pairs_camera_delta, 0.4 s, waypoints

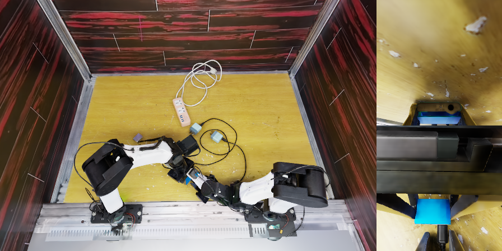R 28 242 941, -61 -10 79, 61 -70 38, 22. L -7 227 951, 27 65 71, 62 -68 39, 40. Camera 951, -1 -50 -86

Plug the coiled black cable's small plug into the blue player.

R: position x=+10 y=+1 z=-8 rotation rx=-2.5 ry=+2.9 rz=-4.1 grip=+3 | L: position x=-25 y=-13 z=-8 rotation rx=-1.5 ry=-1.4 rz=+1.3 grip=+22
